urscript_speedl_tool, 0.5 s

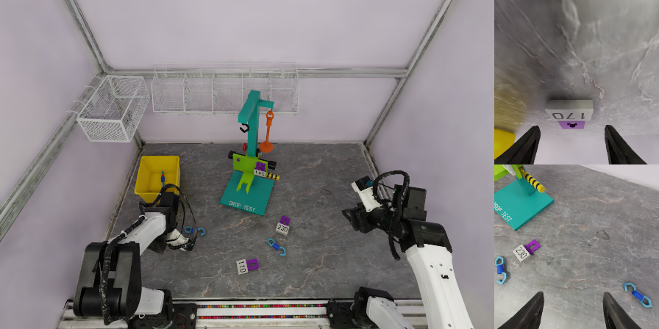R 337 663 363, -29 70 65, 91 -1 42, 58. L -313 842 337, -40 91 12, -27 0 -96, 68. Camera 877, 1 77 63, 100 -1 0

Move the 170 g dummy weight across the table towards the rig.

speedl(in_tool([0.000, 0.000, 0.000, 0.00, 0.00, 0.00]), a=5) # right
rq_move(95) # right
speedl(in_tool([0.009, 0.000, 0.025, 0.00, 0.00, 0.00]), a=5) # left
rq_move(67) # left
